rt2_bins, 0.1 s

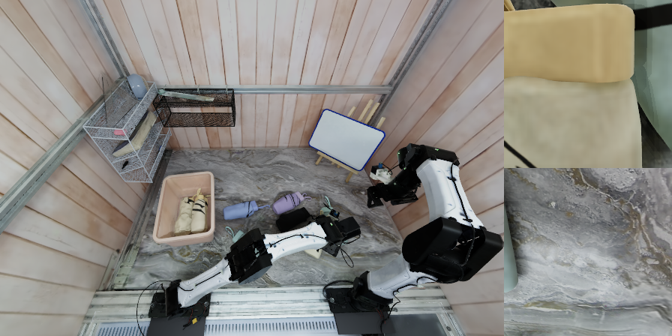R 271 -420 193, -1 0 -100, 10 -100 -1, 85. L 201 -219 33, 29 -20 -94, -57 -82 0, 83. Camera -49 62 800, 63 -1 -77, -2 -100 0

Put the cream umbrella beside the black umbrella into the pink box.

0 128 128 128 128 128 128 0 128 128 128 128 128 128 5
